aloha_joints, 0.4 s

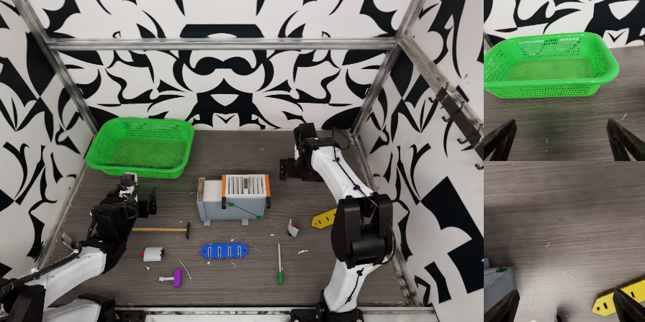R joints 7 106 90 -56 3 9, 414 -257 130, 30 -1 -95, -4 -100 -1, 90. L joints -12 69 20 32 -11 3, 356 259 141, 95 -1 -31, -4 -99 -10, 90. Camera -108 -57 884, 62 -1 -79, -1 -100 1
[-0.211, 1.197, 0.344, 0.567, -0.196, 0.051, 1.00, 0.131, 1.844, 1.566, -0.986, 0.046, 0.164, 1.00]

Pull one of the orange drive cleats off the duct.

[-0.211, 1.197, 0.344, 0.567, -0.196, 0.051, 1.00, 0.157, 1.846, 1.721, -1.172, 0.043, 0.193, 0.35]
